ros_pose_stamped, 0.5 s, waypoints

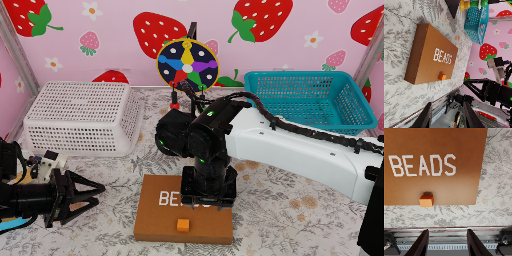R 198 -26 149, 2 2 -100, -7 -100 -2, 50. L 205 202 172, 38 -78 -50, 22 -45 87, 39. Camera -119 0 714, 69 1 -73, 1 -100 0
right_pose: {position: {x: 0.1983, y: -0.0258, z: 0.1493}, orientation: {x: -0.999, y: 0.033, z: -0.008, w: 0.012}}
right_gripper: {position: 0.0502}
left_pose: {position: {x: 0.2047, y: 0.2017, z: 0.1723}, orientation: {x: 0.843, y: 0.193, z: 0.113, w: 0.489}}
left_gripper: {position: 0.0393}

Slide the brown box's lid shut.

right_pose: {position: {x: 0.1930, y: -0.0889, z: 0.1699}, orientation: {x: -1.000, y: 0.022, z: 0.002, w: -0.002}}
right_gripper: {position: 0.0503}
left_pose: {position: {x: 0.2048, y: 0.2017, z: 0.1723}, orientation: {x: 0.843, y: 0.193, z: 0.112, w: 0.489}}
left_gripper: {position: 0.0402}
